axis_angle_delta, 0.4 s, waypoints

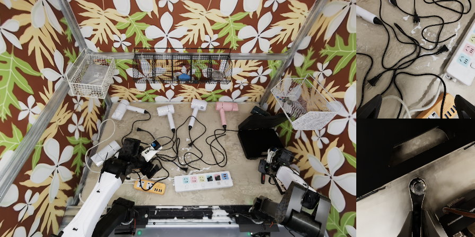R 227 -419 16, 41 -17 -90, -37 -93 1, 14. L 210 181 155, 39 -48 -78, -77 -64 1, 95. Camera -108 68 887, 62 -1 -78, -1 -100 0

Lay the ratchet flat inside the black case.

right position: -0.6 0.3 7.5; rotation: -0.18 -0.32 -0.93 0.5; gripper: 0.0
left position: 0.0 0.0 0.0; rotation: -0.10 0.15 -0.98 0.1; gripper: 9.6
